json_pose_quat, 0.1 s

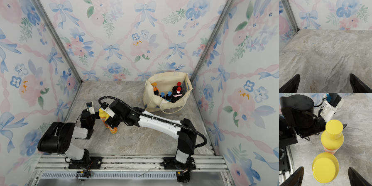R 216 139 223, 30 67 -68, 90 -44 -3, 74. L 362 311 93, 95 10 -29, 10 -99 -2, 92. Camera -126 -41 889, 63 0 -78, 0 -100 1
{"right": {"position": [0.216, 0.139, 0.223], "rotation": [0.225, -0.780, -0.481, -0.332], "gripper": 0.074}, "left": {"position": [0.362, 0.311, 0.093], "rotation": [0.037, -0.801, -0.034, -0.597], "gripper": 0.092}}

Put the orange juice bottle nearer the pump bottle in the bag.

{"right": {"position": [0.219, 0.149, 0.229], "rotation": [0.223, -0.770, -0.485, -0.349], "gripper": 0.053}, "left": {"position": [0.362, 0.311, 0.094]}}
